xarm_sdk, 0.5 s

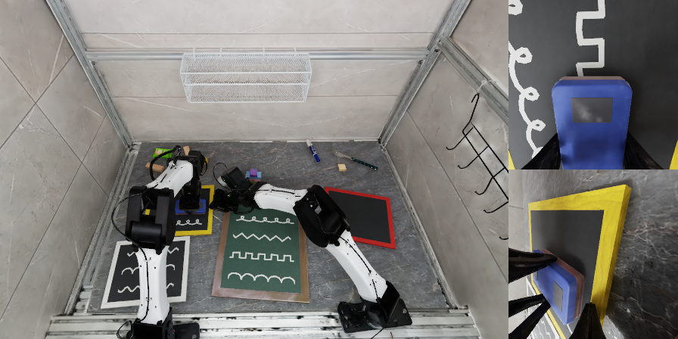R 418 164 20, 20 72 -67, 8 -69 -72, 0. L 424 241 30, 1 16 -99, 100 -7 0, 53. Camera -111 69 898, 62 -7 -78, -11 -99 1
right.set_servo_cartesian([418.2, 164.3, 20.1, -133.0, -11.2, -5.3])
right.set_gripper_position(0)
left.set_servo_cartesian([423.6, 241.5, 30.2, 179.9, -9.0, 86.3])
left.set_gripper_position(490)

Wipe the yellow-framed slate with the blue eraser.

right.set_servo_cartesian([414.1, 162.0, 6.3, -134.5, -10.3, -5.5])
left.set_servo_cartesian([428.0, 322.7, 25.8, 180.5, -9.2, 86.2])
left.set_gripper_position(354)
